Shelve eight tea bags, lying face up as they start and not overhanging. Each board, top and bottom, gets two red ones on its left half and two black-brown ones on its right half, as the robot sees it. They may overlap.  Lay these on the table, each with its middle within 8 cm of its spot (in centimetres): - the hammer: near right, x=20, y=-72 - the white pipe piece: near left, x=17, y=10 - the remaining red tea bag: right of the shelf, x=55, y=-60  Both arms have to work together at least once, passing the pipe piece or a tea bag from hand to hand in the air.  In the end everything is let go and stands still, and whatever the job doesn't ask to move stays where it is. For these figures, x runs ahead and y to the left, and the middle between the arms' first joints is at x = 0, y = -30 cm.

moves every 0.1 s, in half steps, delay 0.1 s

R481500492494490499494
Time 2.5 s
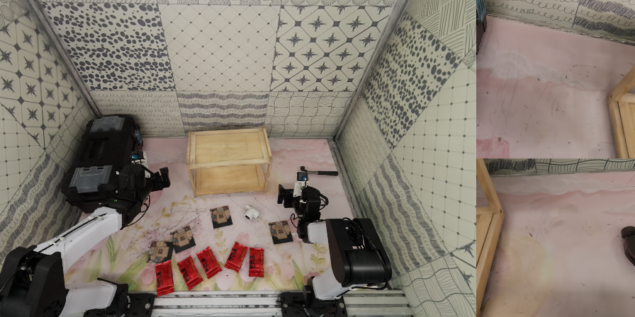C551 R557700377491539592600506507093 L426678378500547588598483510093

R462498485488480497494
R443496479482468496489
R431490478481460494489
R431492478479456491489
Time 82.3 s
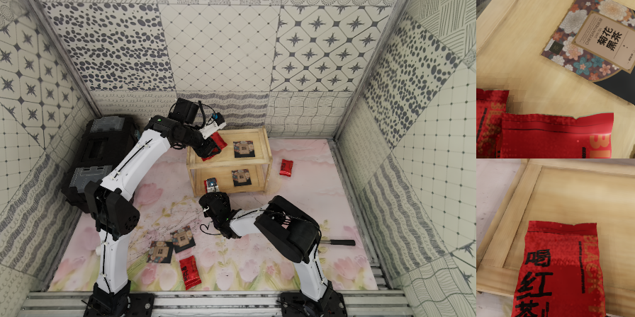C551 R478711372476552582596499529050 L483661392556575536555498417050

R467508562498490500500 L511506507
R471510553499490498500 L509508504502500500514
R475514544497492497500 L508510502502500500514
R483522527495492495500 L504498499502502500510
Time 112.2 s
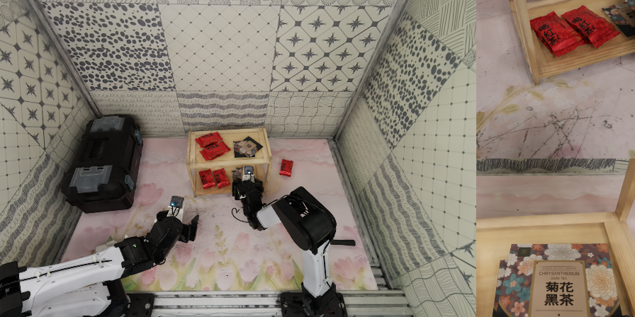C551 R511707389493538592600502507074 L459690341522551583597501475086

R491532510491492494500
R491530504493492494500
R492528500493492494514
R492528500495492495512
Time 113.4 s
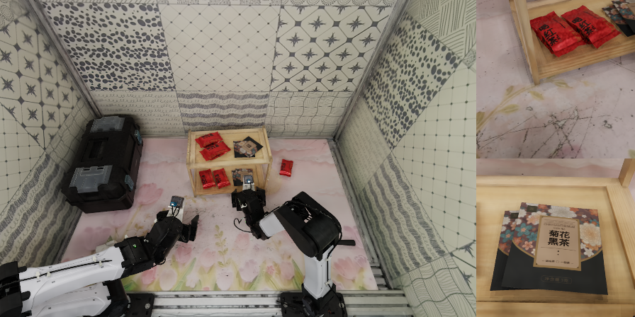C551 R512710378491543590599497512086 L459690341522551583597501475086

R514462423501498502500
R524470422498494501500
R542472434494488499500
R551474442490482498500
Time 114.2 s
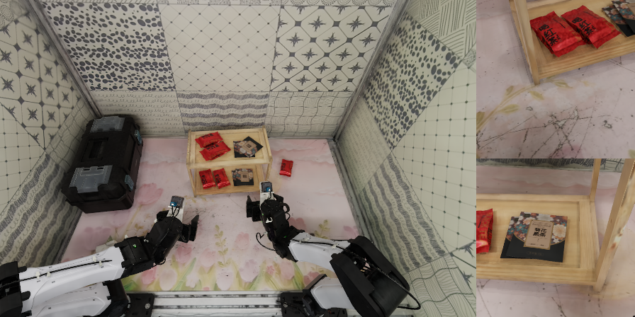C551 R525693362481540590598502520086 L459690341522551583597501475086

R525518453482466490500
R516524450482468490500
R513530452482470490500
R517522453485472492500
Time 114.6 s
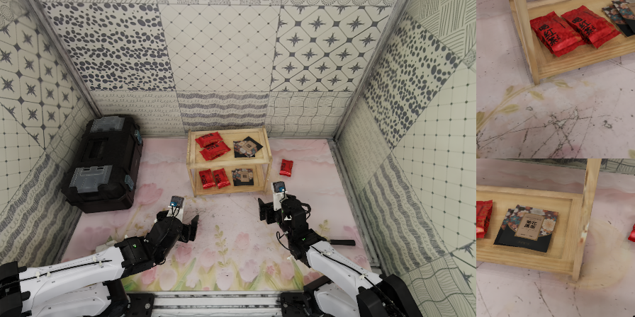C551 R533690357473543586596500529086 L459690341522551583597501475086

R515518462487476495500
R504520464487478495500
R502524466487480495500
R501516469491482496500
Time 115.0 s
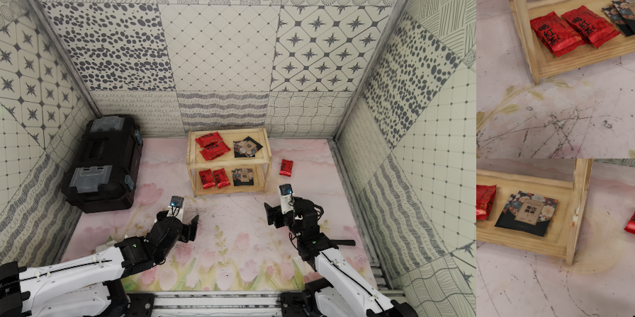C551 R538689354469547583594499535086 L459690341522551583597501475086

R502510474494484499500
R502510476494486499500
R503508478494486499500
R501508478494486499500
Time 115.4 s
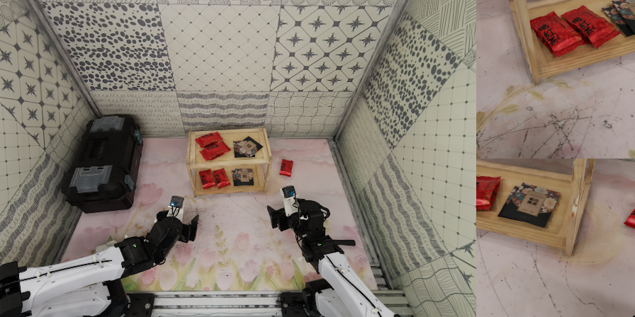C551 R540689351467548581592499539086 L459690341522551583597501475086

R498508483494488499500
R491508486496488499500
R490506491498490500500
R491502494500492502500
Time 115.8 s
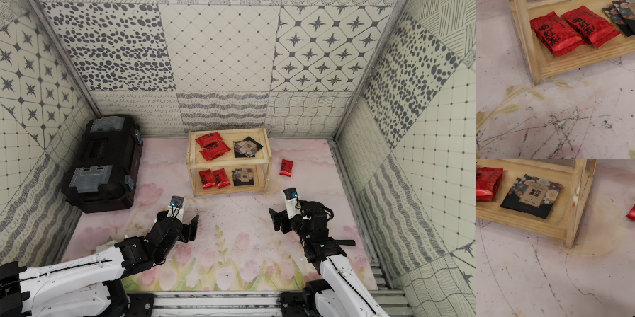C551 R541690349465550579591499541086 L459690341522551583597501475086

R493500496500494502500
R493502496500494502500
R493502496
R497502497
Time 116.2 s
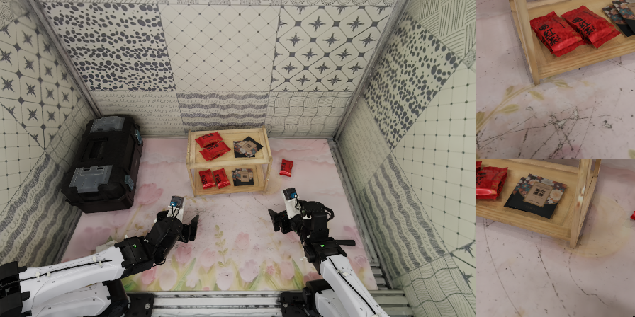C551 R541690349463550578590500543086 L459690341522551583597501475086

hold
hold
hold
hold
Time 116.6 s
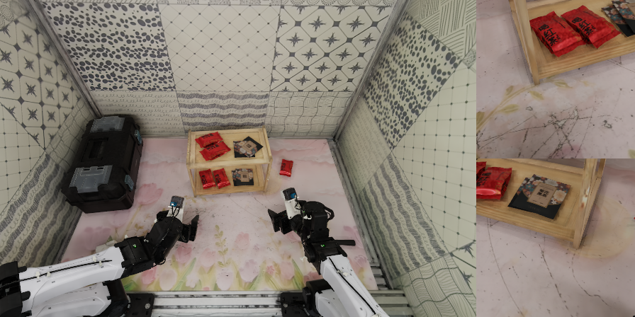C551 R540690349462550578590500544086 L459690341522551583597501474086

hold
hold
hold
hold
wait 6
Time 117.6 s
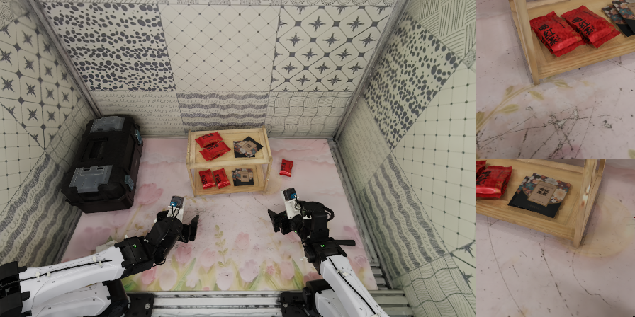C551 R540690349462550578590500544086 L459690341522551583597501474086

done
